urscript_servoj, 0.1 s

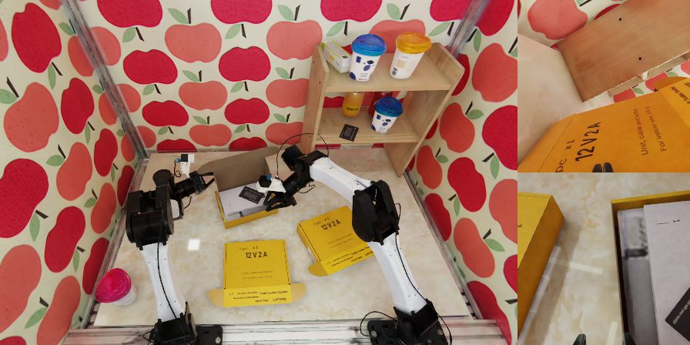R joints 30 141 124 -61 -49 -67, 386 61 92, -26 71 -65, 96 25 -11, 23. L joints 12 130 66 63 73 -59, 496 244 131, 49 -87 -1, -42 -24 87, 0. Camera -132 100 888, 64 -1 -77, -3 -100 -1
servoj([0.5161, 2.4695, 2.1601, -1.0619, -0.8494, -1.1766]) # right
rq_move(191) # right
servoj([0.2129, 2.2730, 1.1485, 1.0987, 1.2715, -1.0340]) # left
rq_move(255) # left

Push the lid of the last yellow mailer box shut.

servoj([0.5279, 2.2786, 1.9853, -0.9203, -0.8770, -1.1064]) # right
rq_move(189) # right
servoj([0.2072, 2.2516, 1.0895, 1.1561, 1.2860, -1.0451]) # left
